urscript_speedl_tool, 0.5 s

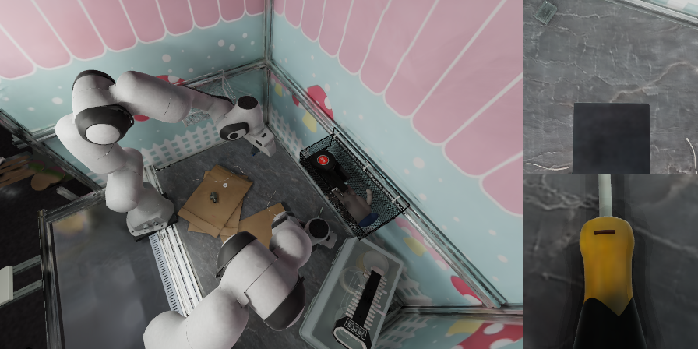R 240 1065 306, 13 97 22, 87 0 -50, 59. L -15 837 634, 11 99 6, 72 -4 -69, 26. Camera 1087, 0 86 51, 100 0 0

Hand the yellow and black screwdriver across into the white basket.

speedl(in_tool([-0.001, 0.001, 0.000, 0.00, 0.00, 0.00]), a=5) # right
rq_move(64) # right
speedl(in_tool([-0.007, -0.148, -0.226, 0.12, 0.06, -0.72]), a=5) # left
rq_move(255) # left
